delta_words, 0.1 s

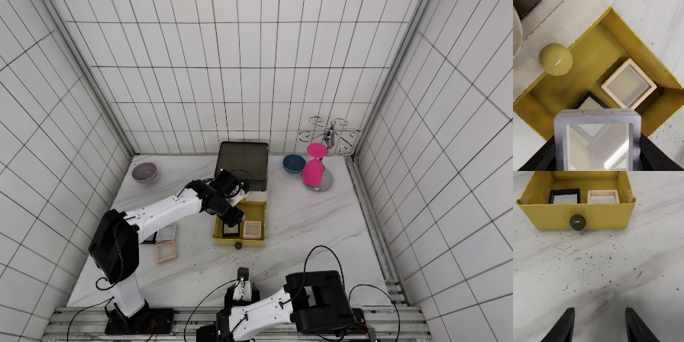R -38 832 216, 5 62 79, 100 0 -6, 50. L -88 778 449, 27 93 25, 70 -1 -72, 69. Camera 902, 0 76 65, 100 0 0

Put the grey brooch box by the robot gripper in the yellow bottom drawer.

R right 0 tipaway 0 open 1 L right 14 down 11 away 3 cw 2 close 11
